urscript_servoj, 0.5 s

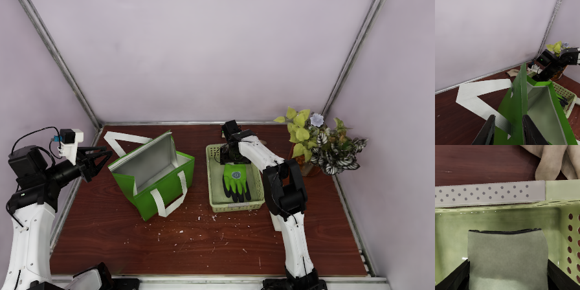R joints 24 128 107 -49 6 20, 480 -122 60, 33 2 -94, 3 -100 -1, 74. L joints 25 62 59 -21 63 14, 318 288 332, 75 -64 -19, -62 -77 14, 30. Camera -107 -59 885, 63 1 -77, 1 -100 -1
servoj([0.4171, 2.2376, 1.8628, -0.8578, 0.1034, 0.3550]) # right
rq_move(51) # right
servoj([0.4399, 1.0813, 1.0221, -0.3738, 1.1005, 0.2530]) # left
rq_move(172) # left

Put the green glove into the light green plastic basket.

servoj([0.4287, 2.2769, 1.7523, -0.6916, 0.1495, 0.3621]) # right
rq_move(139) # right
servoj([0.3770, 1.0587, 1.1327, -0.6434, 1.0282, 0.5485]) # left
rq_move(171) # left
